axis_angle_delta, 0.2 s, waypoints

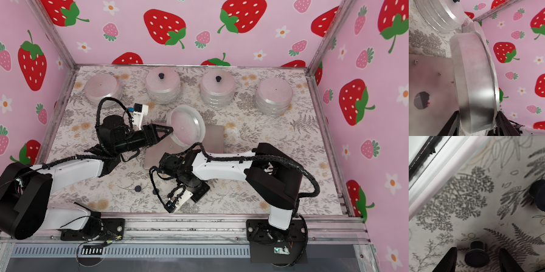R 127 -24 20, 1 0 -100, 69 72 1, 47. L 291 66 165, 45 -86 -24, -28 -39 88, 42. Camera -144 -49 891, 50 -1 -87, 0 -100 2

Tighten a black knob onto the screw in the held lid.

right position: 0.0 -0.1 -0.1; rotation: -0.99 0.16 -0.01 0.7; gripper: 4.8
left position: 0.0 0.0 0.1; rotation: 0.46 0.26 0.85 0.8; gripper: 3.1
